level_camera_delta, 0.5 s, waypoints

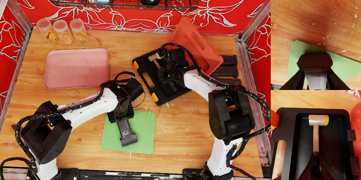R 145 822 468, -25 83 50, 88 -2 48, 12. L -48 826 244, 0 100 -2, 96 0 27, 50. Camera 852, 1 91 41, 100 -2 0

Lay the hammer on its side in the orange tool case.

R498504497500498500488 L499504499499502500460
